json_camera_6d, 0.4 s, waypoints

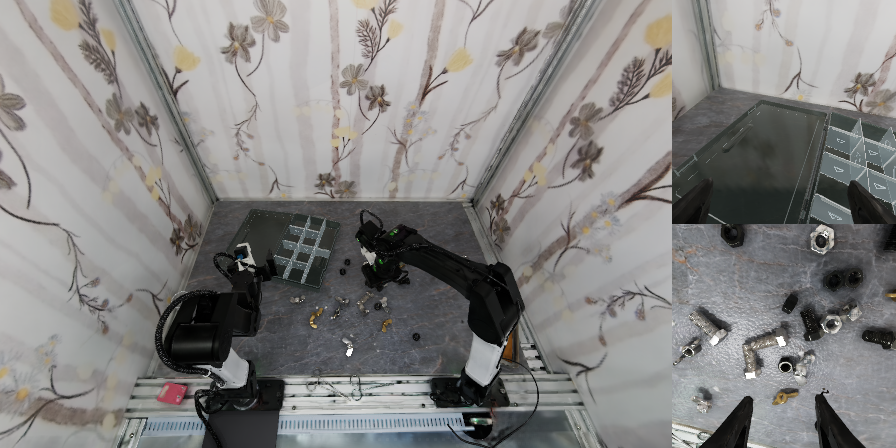R 127 181 872, -5 58 82, 92 -28 26, 43. L -264 103 912, -12 -66 75, 99 -17 0, 93. Camera 907, 2 -63 -77
{"right": {"position": [0.127, 0.181, 0.872], "rotation": [-0.376, -0.768, 0.518, 0.925, -0.278, 0.259], "gripper": 0.043}, "left": {"position": [-0.264, 0.103, 0.912], "rotation": [-0.125, -0.735, -0.667, 0.985, -0.171, 0.004], "gripper": 0.093}}

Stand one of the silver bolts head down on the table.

{"right": {"position": [0.089, 0.236, 0.886], "rotation": [-0.467, -0.505, 0.726, 0.877, -0.365, 0.311], "gripper": 0.042}, "left": {"position": [-0.264, 0.103, 0.912], "rotation": [-0.125, -0.735, -0.667, 0.985, -0.171, 0.004], "gripper": 0.093}}
